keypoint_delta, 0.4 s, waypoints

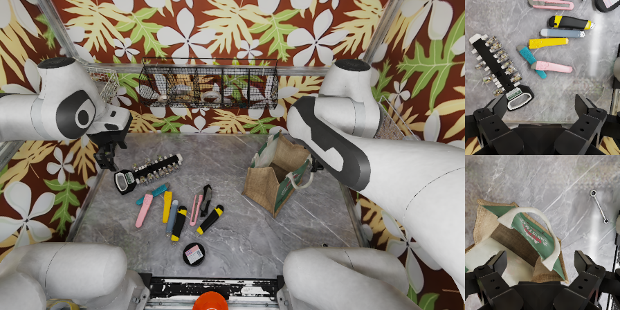R 253 565 450, 2 100 4, -1 4 -100, 85. L -362 571 454, 1 100 2, -1 2 -100, 85. Camera 887, 0 77 63, 100 -1 0

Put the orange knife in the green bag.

R522487485 L535506510502500534481502461
